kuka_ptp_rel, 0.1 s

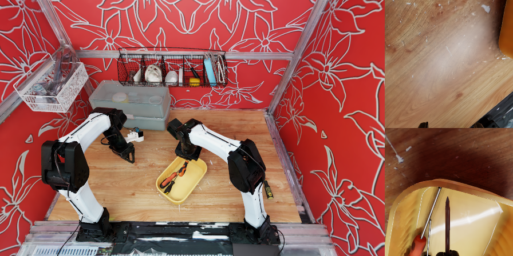R joints 47 114 97 -67 5 66, 298 -33 111, 14 0 -99, -35 -93 -5, 3. L joints -5 101 84 -83 17 32, 272 234 135, -21 -27 -94, -55 -76 34, 35. Camera -158 -47 850, 66 0 -75, 1 -100 1

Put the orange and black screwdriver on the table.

R: PTP_REL {A1 -1.87, A2 0.73, A3 0.87, A4 -0.34, A5 -0.35, A6 -2.71}
R: GRIP(0.0)
L: GRIP(35.0)
